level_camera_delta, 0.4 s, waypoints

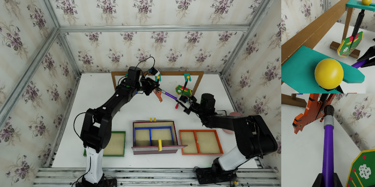R 227 761 536, -67 31 67, 50 -47 72, 15. L 91 669 583, 82 39 42, 46 -1 -89, 12. Camera 891, 0 79 61, 100 0 0

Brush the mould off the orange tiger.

R486505504499499500485 L500501499501500500488
